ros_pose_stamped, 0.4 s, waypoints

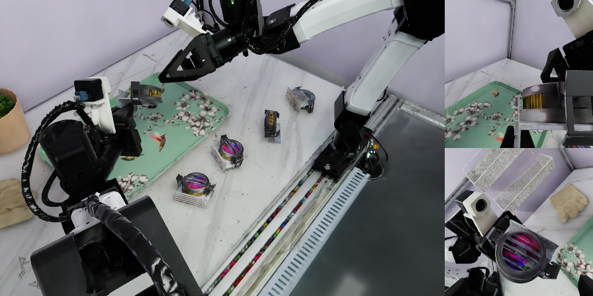R 286 -7 267, 26 96 -14, 70 -29 -65, 92. L 308 88 230, 51 -86 -4, -86 -51 11, 2. Camera -127 331 648, 43 -51 -75, -76 -65 1
right_pose: {position: {x: 0.2855, y: -0.0075, z: 0.2669}, orientation: {x: -0.724, y: -0.218, z: -0.345, w: 0.555}}
right_gripper: {position: 0.0915}
left_pose: {position: {x: 0.3077, y: 0.0884, z: 0.2297}, orientation: {x: 0.644, y: -0.324, z: 0.582, w: 0.376}}
left_gripper: {position: 0.0023}

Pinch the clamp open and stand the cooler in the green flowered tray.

right_pose: {position: {x: 0.2868, y: -0.0057, z: 0.2591}, orientation: {x: -0.732, y: -0.215, z: -0.335, w: 0.552}}
right_gripper: {position: 0.0920}
left_pose: {position: {x: 0.3076, y: 0.0941, z: 0.2262}, orientation: {x: 0.638, y: -0.327, z: 0.597, w: 0.360}}
left_gripper: {position: 0.0000}
